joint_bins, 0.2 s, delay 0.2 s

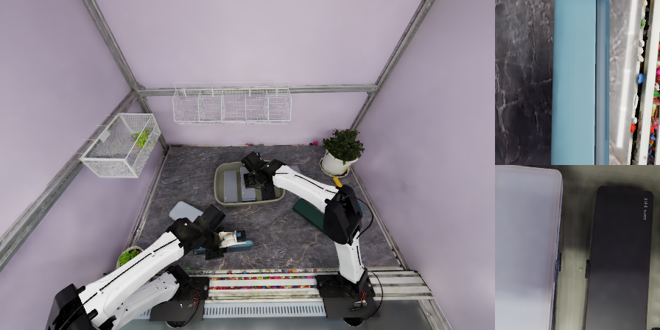R joints 43 121 105 -50 18 30, 407 0 119, 51 2 -86, 12 -99 5, 89. L joints -40 57 38 -54 17 42, 117 137 94, 1 -41 -91, -100 -9 3, 18. Camera -53 57 795, 63 0 -77, -1 -100 -1

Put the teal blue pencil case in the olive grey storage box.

121 108 103 136 119 112 254 134 135 136 129 124 118 0
